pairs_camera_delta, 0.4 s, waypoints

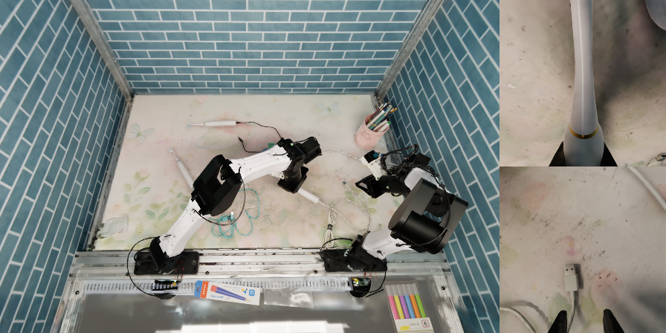R 404 59 972, -41 2 91, 85 -36 39, 28. L 164 76 974, 23 49 84, 56 -77 30, 23. Camera 930, 1 -49 -87

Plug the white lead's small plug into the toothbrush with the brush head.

R: position x=-10 y=+13 z=+6 rotation rx=-1.0 ry=-2.7 rz=+0.4 grip=+1 | L: position x=-4 y=+16 z=+24 rotation rx=-1.2 ry=-2.1 rz=+0.6 grip=-23
